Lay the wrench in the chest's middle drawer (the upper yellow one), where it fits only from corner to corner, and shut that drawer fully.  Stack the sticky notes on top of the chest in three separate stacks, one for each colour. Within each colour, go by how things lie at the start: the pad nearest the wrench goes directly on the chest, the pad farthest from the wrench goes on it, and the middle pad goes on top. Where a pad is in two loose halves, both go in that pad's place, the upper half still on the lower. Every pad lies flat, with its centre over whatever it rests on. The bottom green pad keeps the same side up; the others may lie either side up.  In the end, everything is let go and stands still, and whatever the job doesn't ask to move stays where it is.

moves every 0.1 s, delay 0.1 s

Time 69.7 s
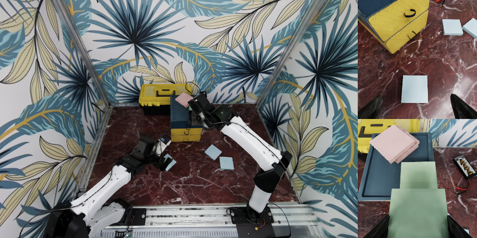C552 R525646376498575567600500503073 L483690341550571549572498430093

R497490506 L495559499504501499500
R501489499 L499534503504501499500
R501487500 L501514506505501498500
R500486501503500502500 L503499507505501498500
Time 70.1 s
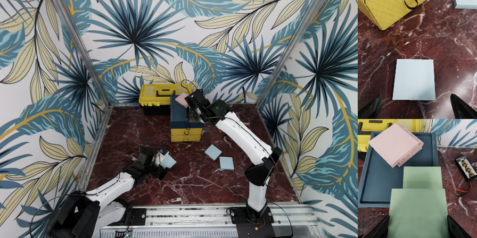C552 R525647377499576565600498505073 L481705339549571550572499430093

R499485502504500502500 L501500504
R499487502504500502500 L499506499
R500494502 L498508498
R500497501 L498509497
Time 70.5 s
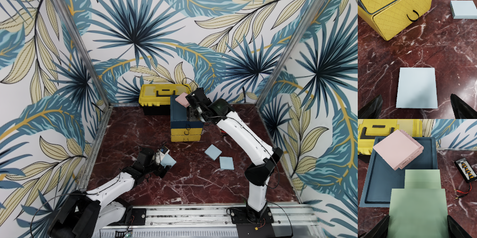C552 R524644378497575566600499505073 L482703341551568553571501430093

R500497501 L498509496497501501500
R500497501 L499506497
R500497501 L500503498
R501498500 L500501498
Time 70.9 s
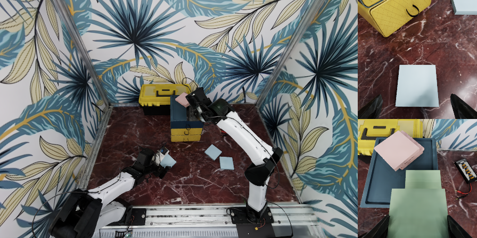C552 R524644378497575567600499505073 L481705340550569552571501430093

R501498500
hold
hold
hold
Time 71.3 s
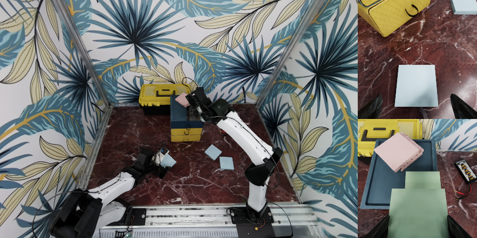C552 R524644378498574567600499505073 L482705340551569551571500429093

hold
R504501511 L504513508
R506503524 L509525516
R507507533 L511531517
R504513538 L512525515504501498500
